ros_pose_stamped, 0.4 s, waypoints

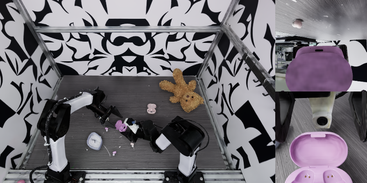R 253 10 66, 38 87 -32, 91 -42 -4, 58. L 276 51 110, -38 -80 -46, 90 -43 1, 74. Camera -116 -61 891, 62 -1 -78, 0 -100 1
right_pose: {position: {x: 0.2526, y: 0.0096, z: 0.0661}, orientation: {x: -0.690, y: -0.430, z: -0.482, w: 0.328}}
right_gripper: {position: 0.0576}
left_pose: {position: {x: 0.2757, y: 0.0506, z: 0.1098}, orientation: {x: 0.724, y: 0.454, z: -0.437, w: 0.280}}
left_gripper: {position: 0.0736}

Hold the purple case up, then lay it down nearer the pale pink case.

right_pose: {position: {x: 0.2597, y: 0.0136, z: 0.0823}, orientation: {x: -0.670, y: -0.424, z: -0.511, w: 0.332}}
right_gripper: {position: 0.0472}
left_pose: {position: {x: 0.2836, y: 0.0671, z: 0.1207}, orientation: {x: 0.731, y: 0.449, z: -0.434, w: 0.275}}
left_gripper: {position: 0.0737}
